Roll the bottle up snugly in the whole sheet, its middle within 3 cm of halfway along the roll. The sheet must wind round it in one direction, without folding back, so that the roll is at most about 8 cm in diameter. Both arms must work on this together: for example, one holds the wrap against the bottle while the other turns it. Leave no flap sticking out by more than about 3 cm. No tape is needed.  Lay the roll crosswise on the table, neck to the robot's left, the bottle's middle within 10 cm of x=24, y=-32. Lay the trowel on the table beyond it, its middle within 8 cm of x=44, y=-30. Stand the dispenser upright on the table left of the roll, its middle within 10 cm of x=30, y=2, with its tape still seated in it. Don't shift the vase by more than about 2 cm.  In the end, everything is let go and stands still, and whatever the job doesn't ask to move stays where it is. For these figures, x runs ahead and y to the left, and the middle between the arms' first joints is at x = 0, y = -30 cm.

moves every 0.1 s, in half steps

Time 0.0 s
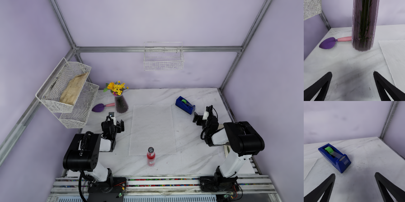C550 R587698390504530595600504494094 L434704375488544589599508510094

R478522486485482486500 L517502483485508523500
R456542473472464471500 L533504467467516546500
R432552453460440458500 L564476452460532571500
R413548437456424453500 L576448445459542586500
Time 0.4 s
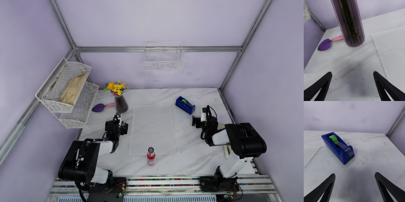C550 R583704386494542591599492510094 L443701371490551585596527495094

R403538424458414456495 L584428439466550589500
R401534418462410461495 L580424430466554589500
R403524410463408470495 L570428415466558589500
R404514401465406476500 L565428406466562589500
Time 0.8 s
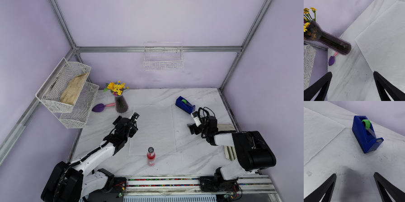C550 R570707375470561573584480551088 L462684362497555583572559463094

R406504387468404483500 L560426392468568589500
R411498374469402488500 L556424383471574590500
R418496359470402492500 L548428379479578587500
R425490352471402494500 L542430381484580583500
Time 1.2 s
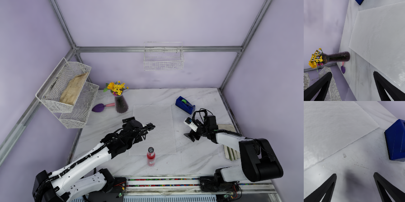C550 R559707359448572546552484584088 L477669345510563577525574437094

R430484341471402501500 L536444385491580580500
R437476334471402508500 L535450391496582580500
R446472347473416514500 L530466402503580579500
R454468361476428518500 L527474411509578580500
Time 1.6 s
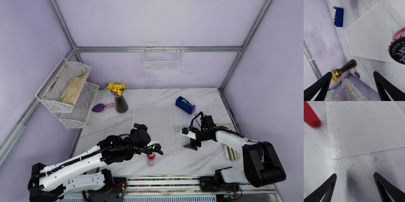C550 R551705340436576512511495599088 L487660328522569569469572438094

R464468395482446516500 L521490420514576584500
R471468422486460515500 L519498424516574584500
R480472458491478511500 L516508427521572584500
R486478481494490509500 L517512428524572581500
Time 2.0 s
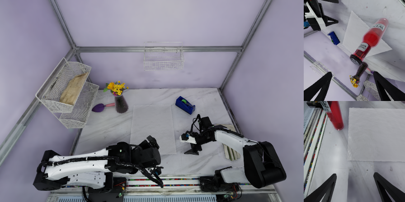C550 R548704331432574497494499600088 L495662313523573564423554466094

R490480490496496508500 L514526431527570582500
R489480491496498508500 L511534433527566582500
R489480491496498508500 L500542446528552576500
R489480491496498508500 L490544455526542570500
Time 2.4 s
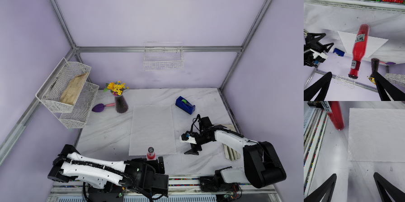C550 R548704331432574496494499600088 L499670301517575564402521502094

R490482490496496508500 L488536469523528552500
R490482490496496508500 L489530478518520542500
R491482491497498507500 L485516493514512527500
R494486495 L482506503511506519500
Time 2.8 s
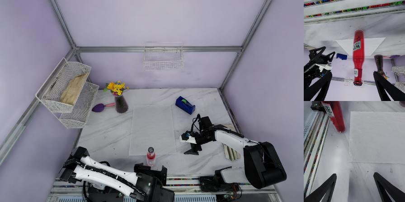C550 R547702330430572496493499600088 L500675295512574567401505513094

R496492495 L481498508509504513500
L483496510509502513500
L483496510508502511500
L483496510508502511500
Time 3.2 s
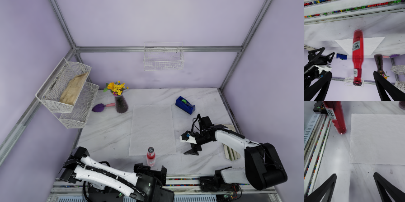C550 R547701329430571495492500600088 L500675296512573567401504513094

L484496509507502510500
L489498505506502508500
L492498503504502505500
hold
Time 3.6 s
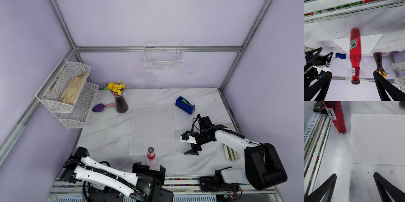C550 R547701329430571495492500600088 L498674297510571569401500514094

hold
hold
hold
hold
R446512541515518507489 L518520514498504494500
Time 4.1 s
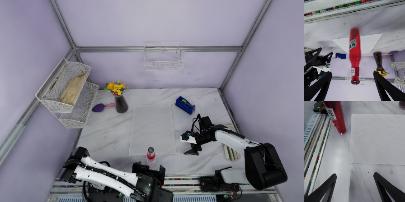C550 R546701330429571495493500600085 L498675297509571569401499515094

R392522583529536516489 L532540531499510488500
R400556553529520509488 L536558553499510488500
R440578519520506500493 L538560566500510483500
R482570506512502496500 L536552563498506484500
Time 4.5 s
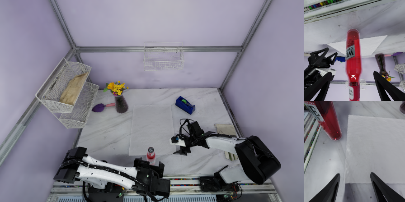C550 R533710330428569500494493600071 L497686305509571569401496517094

R500558497505502496500 L531544557499504486500
R506542501 L528528542499500488500
R507536503503504498500 L518522532499498491500
R508530501502504496500 L512512516497498492500
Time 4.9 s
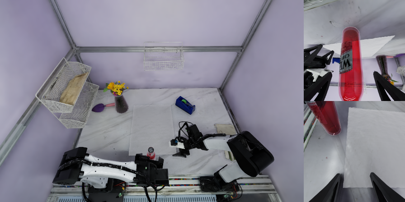C550 R533716330428570500494493600071 L498691312509571570401496516094

R509528499 L506508508496498495500
R510522497501504494500 L507504503496498495460
R511524495498504494500 L508502501497498492460
R513524493498502494500 L504494502496498495460
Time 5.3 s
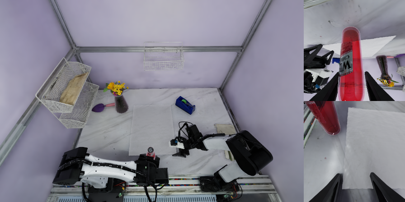C550 R532716330428569501494493600071 L498692313509571570401497516052

R513524493500502493500 L497484502497498500460
R514524495500502493500 L491470501497498502460
R514524495499504491500 L488454501496498505460
R514524495499504491500 L502444503498498497460
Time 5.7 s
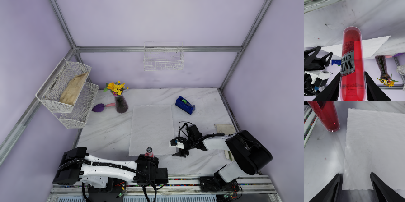C550 R532716330427568501494493600071 L495691312505573568402491516049

R515522494499502491500 L520436508501496484490
R515522494499502491500 L528440512505496479490
R515522494499502491500 L528448512505496476490
R514522492499502491500 L524454512506496478490
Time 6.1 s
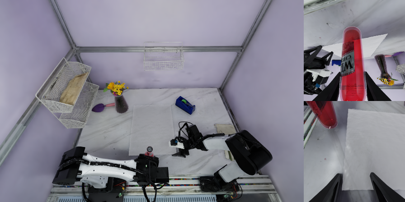C550 R532716330427568501494493600071 L496689311505574567402491517049

R514522492499502491500 L524458512505496479490
R514522492497502490500 L522458514506496481490
R515522494497502490500 L522458514506496481490
R515522494497502490500 L521462512507496483490
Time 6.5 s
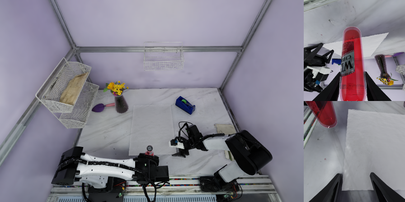C550 R532716330427568501494492600071 L497686312507574567401495516049

R515522494497502490500 L516472508508498487490
R515522494497502490500 L509486509507498493490
R515522494497502490500 L505492506505498496490
R515522494497502490500 L505494506
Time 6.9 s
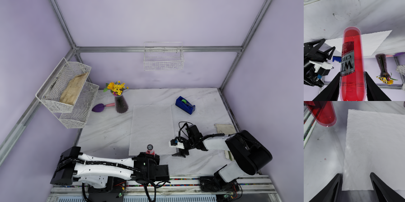C550 R532716330427568501494492600071 L498684312509573568401497516049

R515522494497502490500 L504496505
R515522494497502490500 L504496502
R515522494497502490500 L504498502
R515522494497502490500
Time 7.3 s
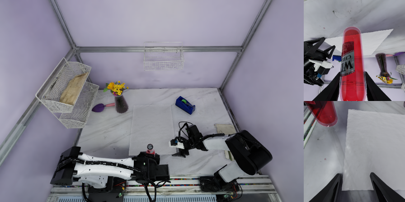C550 R532716330427568501494492600071 L498684313509572569401498515049

R515522494497502490500
R515522494497502490500
R515522494497502490500
R515522494497502490500
R515518494497502490489 L504504505487486485490
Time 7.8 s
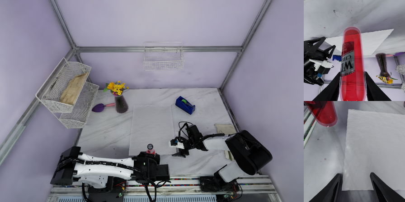C550 R532716330427568500494493600069 L498683313509572569401499514049

R515512494497502490489 L508506511476472470490
R515512497499504488484 L513508525460454452490
R516512501500504490490 L521512529449444440490
R516512501487504489490 L525514534442440433490
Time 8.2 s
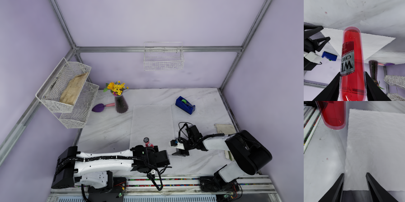C550 R532716329427568499493494600051 L497684321506579561402518487049

R515512504472504488495 L529516536442440431490
R512508503459504488493 L534522537441442429490
R515508497450504489495 L538526539443442428490
R520508483447502489493 L545530542442442426490
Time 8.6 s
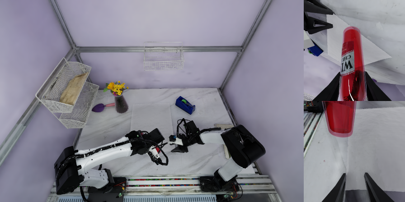C550 R531716333428568490493507600043 L494687331509588546423535447049

R521508478445502488495 L550530545444444422490
R520510476455502488493 L557528548445444417490
R521510475466502487495 L561524550446444415490
R520512473477502489494 L570520548444446412490
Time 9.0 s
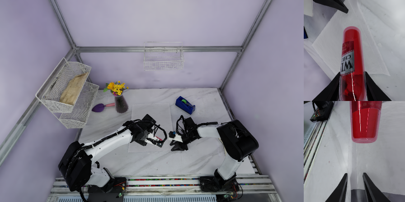C550 R531715333428566480493522597036 L492693342519593532460537416049

R521516478482502488500 L577518545440450410490
R519514479490502490519 L591504538435460404490
R519512482497502490521 L604488531435470396490
R518516484517502490514 L607474519442488399490
